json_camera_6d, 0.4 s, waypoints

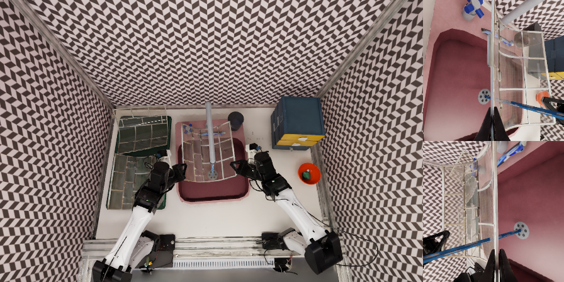R 96 105 980, -70 -19 69, 62 31 72, 2. L -118 110 958, 47 -37 81, 74 -34 -58, 0. Camera 1150, 0 -35 -94
{"right": {"position": [0.096, 0.105, 0.980], "rotation": [0.345, -0.933, 0.097, 0.622, 0.305, 0.721], "gripper": 0.002}, "left": {"position": [-0.118, 0.110, 0.958], "rotation": [-0.487, -0.866, -0.112, 0.739, -0.340, -0.581], "gripper": 0.000}}

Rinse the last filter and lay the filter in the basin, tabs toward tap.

{"right": {"position": [0.102, 0.150, 0.956], "rotation": [0.349, -0.934, 0.074, 0.609, 0.286, 0.740], "gripper": 0.000}, "left": {"position": [-0.113, 0.158, 0.934], "rotation": [-0.473, -0.871, -0.137, 0.746, -0.313, -0.587], "gripper": 0.000}}
